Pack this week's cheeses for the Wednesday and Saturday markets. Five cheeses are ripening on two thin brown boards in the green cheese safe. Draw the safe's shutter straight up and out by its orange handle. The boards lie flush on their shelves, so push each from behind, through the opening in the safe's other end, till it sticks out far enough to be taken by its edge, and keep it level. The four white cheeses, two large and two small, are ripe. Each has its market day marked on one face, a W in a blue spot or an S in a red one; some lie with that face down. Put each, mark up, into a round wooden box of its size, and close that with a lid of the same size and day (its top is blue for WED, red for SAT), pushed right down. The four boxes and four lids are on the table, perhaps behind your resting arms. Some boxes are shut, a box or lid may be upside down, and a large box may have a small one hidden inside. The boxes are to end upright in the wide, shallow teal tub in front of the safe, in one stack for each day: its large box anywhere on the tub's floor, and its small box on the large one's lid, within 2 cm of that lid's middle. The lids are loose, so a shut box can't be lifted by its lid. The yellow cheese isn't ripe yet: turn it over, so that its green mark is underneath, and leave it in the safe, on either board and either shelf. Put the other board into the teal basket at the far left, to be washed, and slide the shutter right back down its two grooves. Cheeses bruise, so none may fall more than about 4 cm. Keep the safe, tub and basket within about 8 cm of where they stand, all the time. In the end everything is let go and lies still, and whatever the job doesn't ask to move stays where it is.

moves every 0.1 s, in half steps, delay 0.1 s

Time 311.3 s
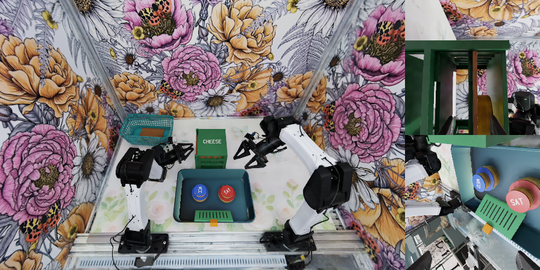C550 R534668345425562477565575489082 L481694387586500550500400499036

L493498497
L496496500
L498494499
L501494498
L501494498
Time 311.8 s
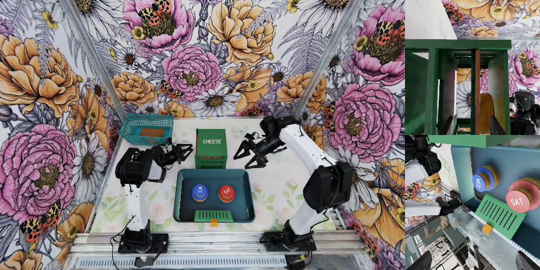C550 R534668345425562477565575489082 L480695386586500550500400500036

L500494500
L500492500
L500492500
L500492500
L500494500
L500496500
hold
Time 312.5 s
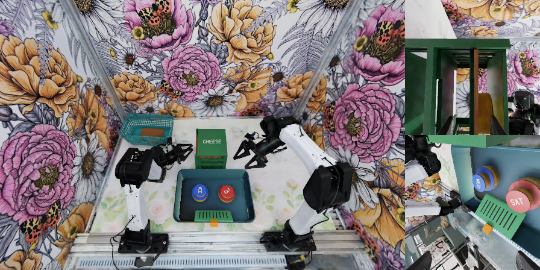C550 R534668345425562477565575489082 L480695386586500550500400500036

hold
L500500500539500524474
L502500501580498547474
L500500500613498566486
L500502500630498577500
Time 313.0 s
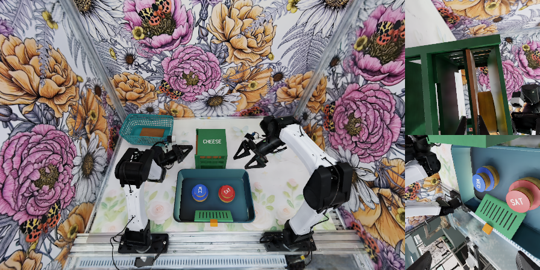C550 R534668345425562477565575489082 L480694386586500550511403480010

L509506500598498560500
L517508501563498540500
L524510500534500522500
L530512501518500513500
L531512503510498507500
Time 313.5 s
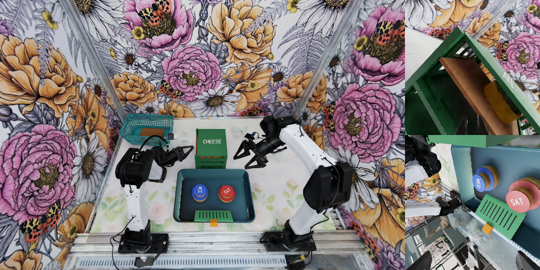C550 R534668345425562477565575489082 L482694386587500549534428440010

L528512506505496504500
L523512508503496503500
L523514508
L523514508
L525514507
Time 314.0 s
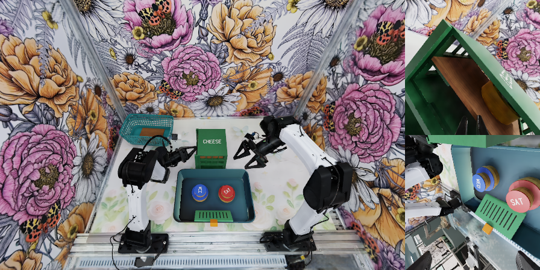C550 R534668345425562477565575489082 L486694385587500550535430438010

L523516508
L516516509
L511518509
L509518509
L509518509
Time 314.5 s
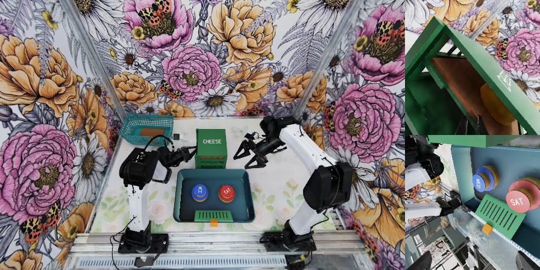C550 R534668345425562477565575489082 L488694385587500550535431437010

L509518509
L507518508
L506518507
L503518503
L504518500
L503516497
